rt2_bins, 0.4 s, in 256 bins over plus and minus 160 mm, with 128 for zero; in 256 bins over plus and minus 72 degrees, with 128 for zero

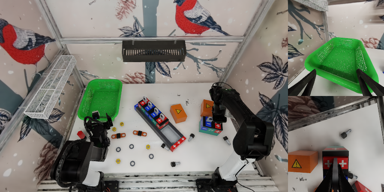R 312 -378 133, -5 -33 -94, -96 26 -4, 8. L 354 340 135, 94 32 -12, 32 -95 -2, 90. Camera -111 72 887, 64 -1 -77, -2 -100 0

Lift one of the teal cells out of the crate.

0 128 128 128 128 127 128 255 128 128 128 128 128 128 0
